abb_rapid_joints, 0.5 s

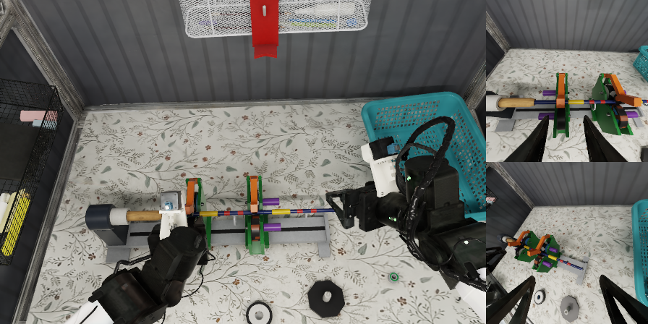R joints 14 66 60 -32 -18 10, 322 -158 263, 63 50 -59, 39 -86 -32, 91. L joints -45 63 44 -22 -35 -28, 291 157 206, 85 -2 -53, -1 -100 3, 46. Camera -16 -7 924, 53 7 -85, 2 -100 -7
T_ROB_R: MoveAbsJ [14.2,66.3,60.5,-31.9,-17.9,9.6], vmax, fine, tool0;
T_ROB_R: g_MoveTo 91.0;
T_ROB_L: MoveAbsJ [-44.6,63.1,43.6,-21.7,-35.4,-28.4], vmax, fine, tool0;
T_ROB_L: g_MoveTo 46.1;

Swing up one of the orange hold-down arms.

T_ROB_L: MoveAbsJ [-44.9,63.4,43.3,-23.3,-37.9,-29.3], vmax, fine, tool0;
T_ROB_L: g_MoveTo 46.0;
